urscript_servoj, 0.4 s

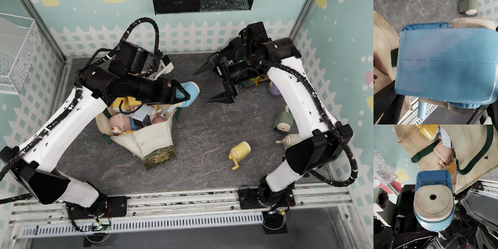R joints 16 91 102 -76 -57 61, 269 -77 330, -2 87 -49, -52 -43 -74, 90. L joints -39 85 93 -56 30 -28, 250 6 307, 17 -75 -64, -41 -65 64, 84. Camera -158 1 873, 49 -3 -87, -6 -100 0
servoj([0.2778, 1.5881, 1.7725, -1.3183, -0.9878, 1.0628]) # right
rq_move(14) # right
servoj([-0.6794, 1.4860, 1.6314, -0.9737, 0.5256, -0.4892]) # left
rq_move(29) # left

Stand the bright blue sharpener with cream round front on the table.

servoj([0.4421, 1.5872, 1.6575, -1.0573, -0.8929, 1.2011]) # right
rq_move(15) # right
rq_move(141) # left
